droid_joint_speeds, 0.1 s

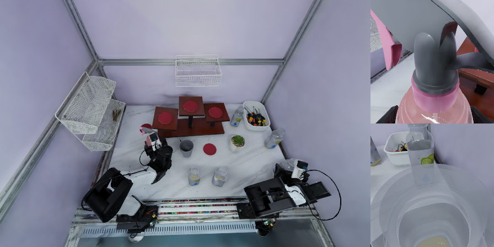R joints -81 56 14 -1 -60 -38, 181 -484 104, 91 -22 -35, -24 -97 -1, 91. L joints -36 80 26 35 -62 -18, 337 238 155, 88 44 -18, 45 -89 -1, 74. Camera -117 74 883, 62 -2 -79, -3 -100 1

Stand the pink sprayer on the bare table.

[0.00, 0.00, 0.00, 0.00, 0.00, 0.00, 0.00, 0.14, 0.52, -0.08, 0.50, 0.04, 0.03, 0.63]
